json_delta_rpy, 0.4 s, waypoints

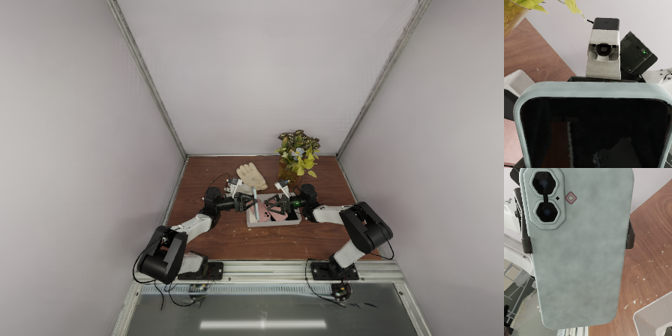R 243 -12 184, -10 99 -6, 69 3 -72, 94. L 259 65 213, 20 -98 -6, -67 -18 72, 74. Camera -132 59 893, 65 1 -76, 0 -100 -1

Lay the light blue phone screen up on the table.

{"right": {"position": {"x": 3.3, "y": -20.7, "z": -15.7}, "rotation": {"roll": -19.5, "pitch": 2.0, "yaw": -1.9}, "grip": 1.00}, "left": {"position": {"x": -34.7, "y": 51.2, "z": -28.8}, "rotation": {"roll": 18.4, "pitch": 9.7, "yaw": 5.2}, "grip": 0.60}}
